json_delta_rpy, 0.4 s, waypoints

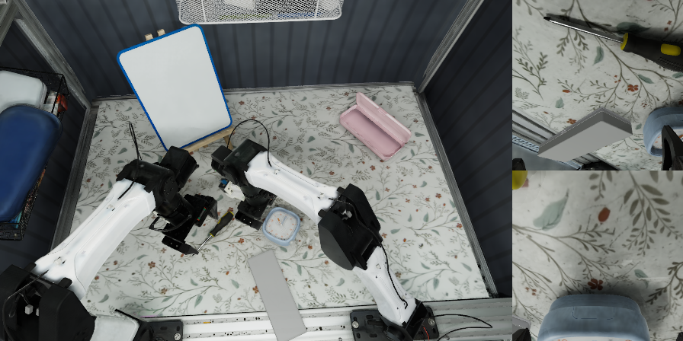R 288 -10 57, -11 -18 -98, 85 -52 0, 88. L 217 139 125, -20 -34 -92, 87 -49 -1, 88. Camera 19 10 836, 45 0 -89, -5 -100 -2

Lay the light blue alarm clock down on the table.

{"right": {"position": {"x": -5.1, "y": -3.8, "z": -22.6}, "rotation": {"roll": -1.9, "pitch": 1.3, "yaw": 0.5}, "grip": 1.00}, "left": {"position": {"x": 0.0, "y": -0.1, "z": 0.0}, "rotation": {"roll": 0.1, "pitch": 0.1, "yaw": -0.1}}}
